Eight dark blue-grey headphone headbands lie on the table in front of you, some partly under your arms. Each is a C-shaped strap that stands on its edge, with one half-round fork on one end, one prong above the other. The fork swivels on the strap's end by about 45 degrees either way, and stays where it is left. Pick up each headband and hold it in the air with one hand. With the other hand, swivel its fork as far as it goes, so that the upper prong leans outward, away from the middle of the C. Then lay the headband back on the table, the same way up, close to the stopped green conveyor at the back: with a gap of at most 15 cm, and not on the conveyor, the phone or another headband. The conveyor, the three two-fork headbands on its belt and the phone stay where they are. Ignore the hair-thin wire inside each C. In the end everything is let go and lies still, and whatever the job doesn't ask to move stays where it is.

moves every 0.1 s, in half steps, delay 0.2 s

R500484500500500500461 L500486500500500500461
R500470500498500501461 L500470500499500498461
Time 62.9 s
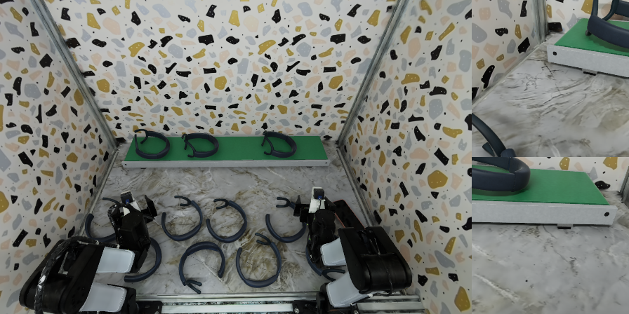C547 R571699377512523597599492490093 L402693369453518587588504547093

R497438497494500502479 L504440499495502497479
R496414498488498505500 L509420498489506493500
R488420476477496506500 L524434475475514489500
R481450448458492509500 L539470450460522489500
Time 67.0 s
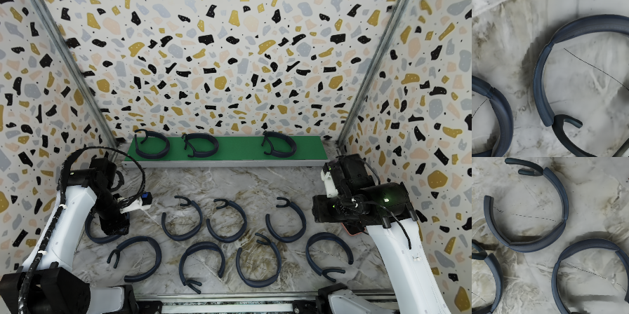C547 R560651335496591542600502505055 L409681338503600503546501411055

L506524498497524490500
L512514495497516490500
L511514491495510491500
L512512490494508492500
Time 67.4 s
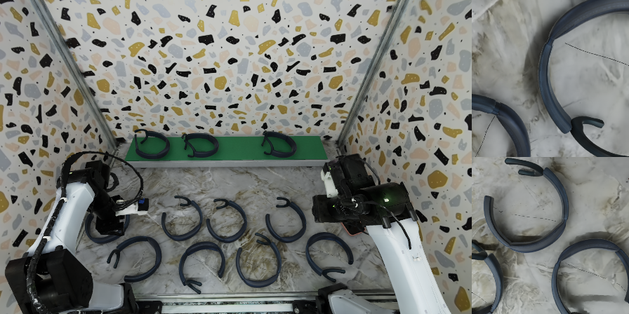C547 R560651335496591542600502505055 L406686340507600501530499405055

L511512488494506492500
L510512490494504492500
L508508491495502494500
L505504493
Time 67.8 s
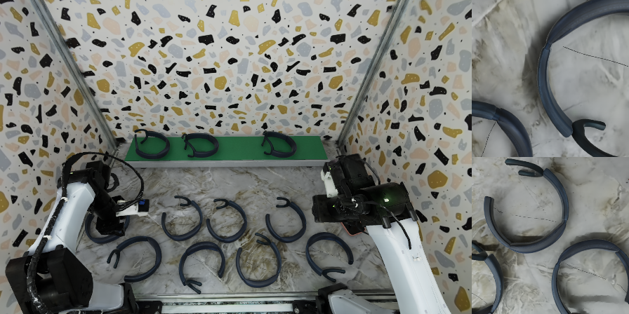C547 R560651335496590543600502505055 L407687339509600500527498404055

L502500496
L501500494
L501500494
L501500494
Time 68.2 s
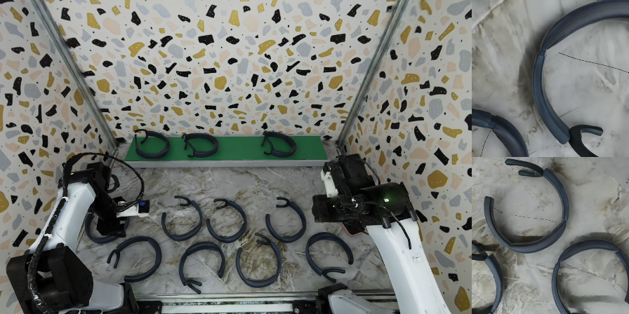C547 R560651335496590543600502505055 L407687339511599499526497403055

hold
hold
hold
hold
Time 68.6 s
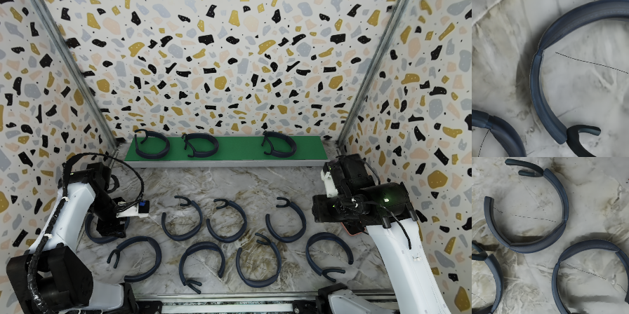C547 R560651335496590543600502505055 L408687339511599499526496404055

hold
R486502499503492500486 L498520507
R473506502506484501486 L499540514501496502500
R443514500511468501492 L500588528503494503500
R422524500513454503500 L501626548505492503500
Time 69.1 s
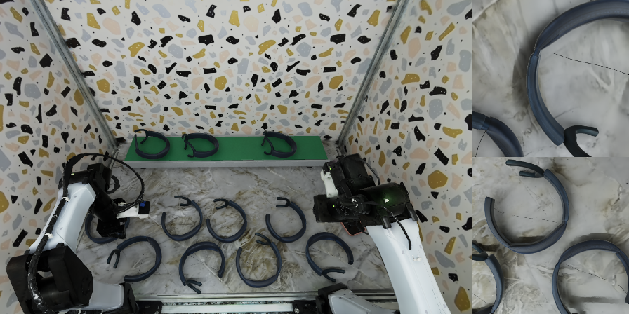C547 R559651335496590543600502506045 L408689338511599497526494404055

R406530502515446503500 L502636550508494504500
R398530509519444505500 L504626551514498504500
R391528512523444509500 L501590548519500505500
R388526515526446512500 L499564545519500505500
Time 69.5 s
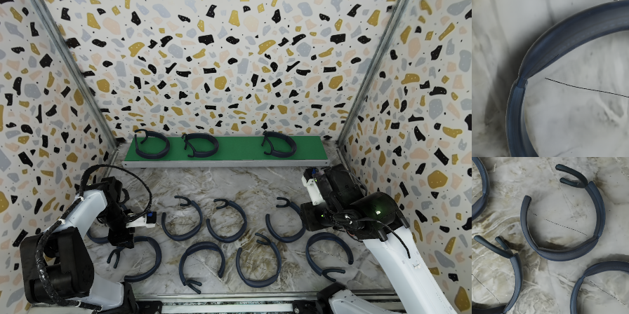C547 R548655333484587546595502530041 L409708337513599490528487405055

R386522516527448517500 L498538541517500504500
R383520516528450518500 L500522534514500504500
R379520514529452520500 L500514526511500504460
R377518514531454521500 L501510520508498504460
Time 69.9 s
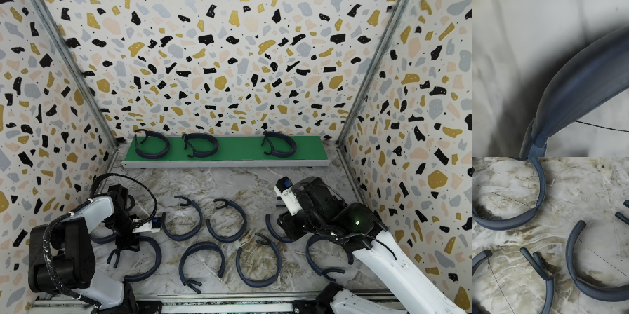C547 R532661333466582547583502556041 L409718340512599494527491404055

R375518515529456523500 L500508516505498503464
R373518516529458523500 L502506512504498502485
R371518516528460524500 L500506510501500502488
R372518512528462524500 L500506510501500502488
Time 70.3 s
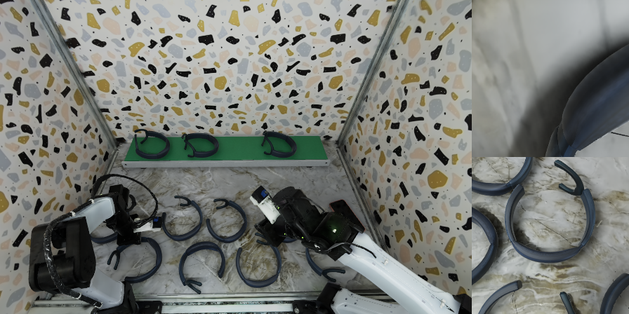C547 R515667334450574546567500574041 L409719341511599497528494404013

R373514509527464527500 L500504510501500502488
R374510508527466527500 L500504510
R377510505525470524500 L502490509501498502490
R382508504522474523500 L501476507501496502490
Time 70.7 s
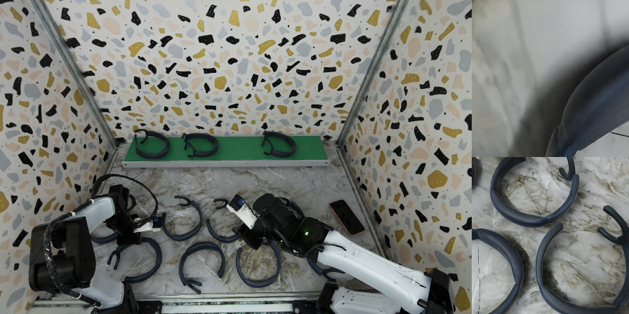C547 R498673335437565541552497585041 L409719341511599497528494404013

R406502502518480522500 L499430508501474504490
R430498503514486517500 L496384508504454507490
R459492500510490512500 L528372524507428512490
R475492498508494509500 L561386530506412513490
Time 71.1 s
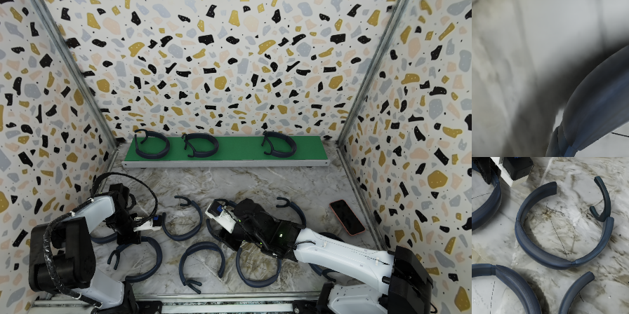C547 R482677336427558538542493591041 L409716342511599497533493406013

R483494496504494507500 L594432532502400509490
R486496493502496506500 L600462539501392504490
R489500493 L599474551506384501490
R489502493 L601476562512380498490
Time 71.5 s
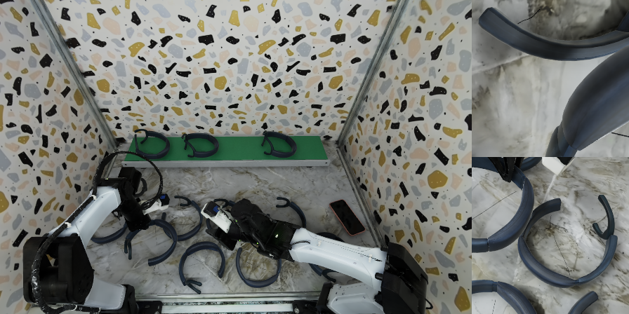C547 R479676336425554538540492591041 L421700348507600505562500421013

R492502494 L610470570518384493490
R492504494 L620464580521392491490
R493504495498498501500 L601466572521420491490
R493504495 L577470561518446490490
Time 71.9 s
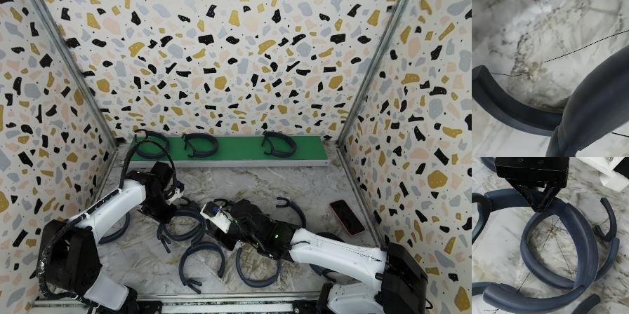C547 R479676335424554537539492592041 L439699353504600506591499459013

R495504497 L539478541515466496490
R493504495 L514480533513478497490
R495502497 L506482529513486500490
R495502497 L503482529513492500490
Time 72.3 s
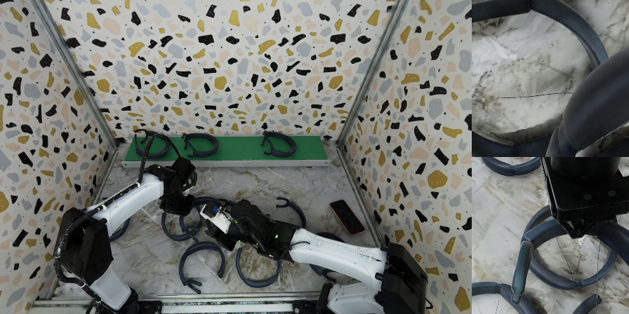C547 R478676335424554537539492592041 L452697358506599510598496481013

R496502498 L503482526513494500490
L503482526513496500490
L503484523511496501490
L501488517508498501490
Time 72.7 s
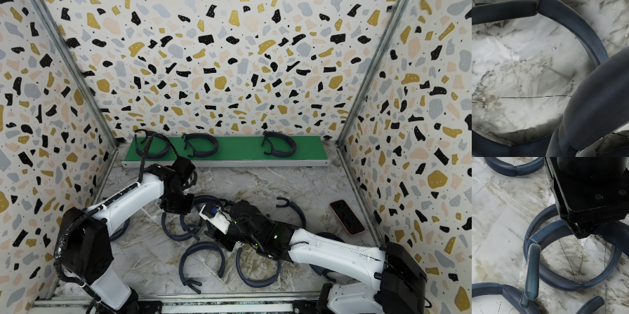C547 R478676335424553536538493592041 L451697359505599511599496485013

L502494512
L501500504
hold
hold
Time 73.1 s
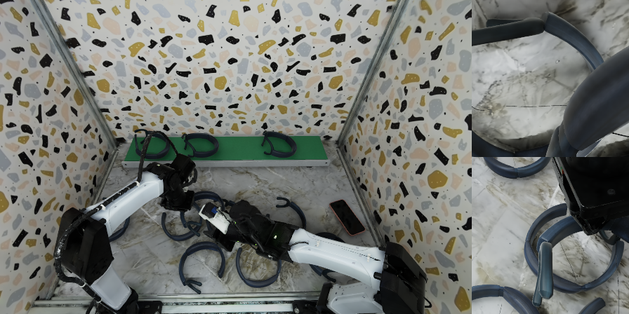C547 R477676335423553536539493592041 L451695361505599515599497487013

hold
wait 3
R482508507500500503500 L502500496
R465514514 L503500497
R439528527499500506500 L503500497
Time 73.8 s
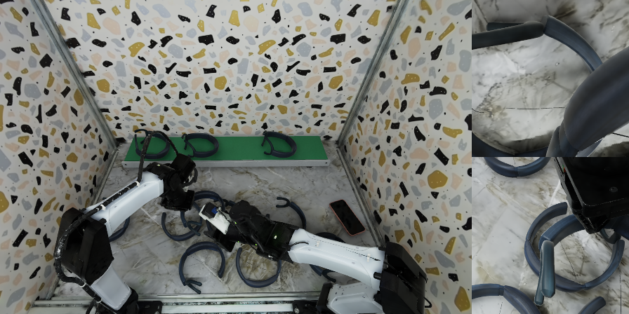C547 R477676335423553536539493592041 L452695362505599516599498487013

R424526537499502508500
R425506538503502513500
R433482535506500516500
R452464527508500516500
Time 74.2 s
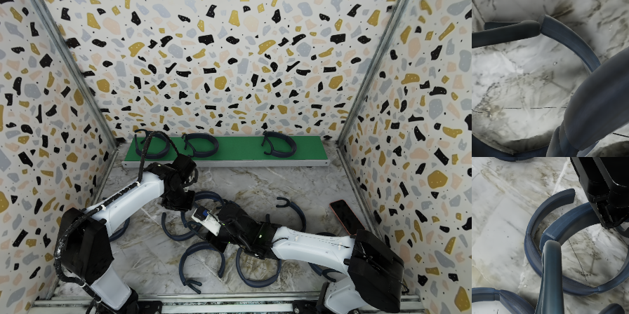C547 R471687337426558534538495592041 L452695361505599516599498486013

R464460519507500515500
R477464513506500511460
R485470510505500506460
R488474510507500502482
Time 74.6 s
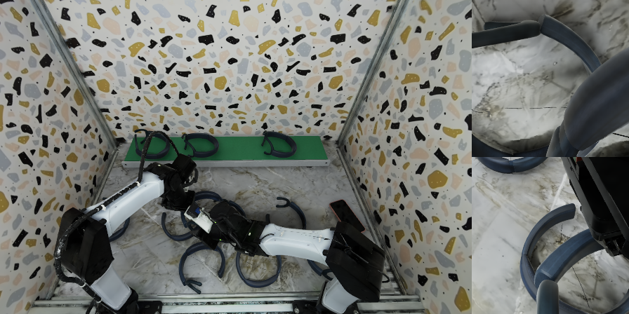C547 R465688340424555535539496592030 L452695361505599516599497486013

R489474509510500500494
R490476510518500488494
R492476512526498478494
R489476512542496457494
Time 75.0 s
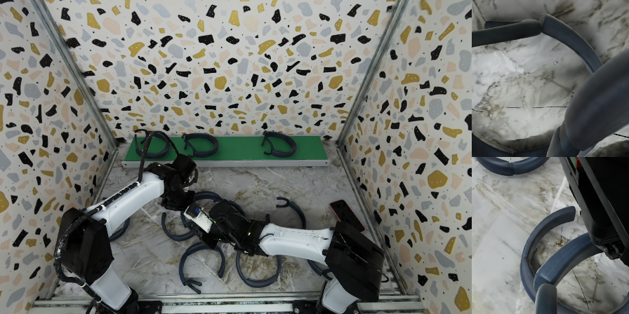C547 R464688340424555535538495592007 L452695361504599516599498487012

R488476510554494440494
R485478507563492425494
R487480506567490418494 L507500499
R486486501566488420494 L510500500
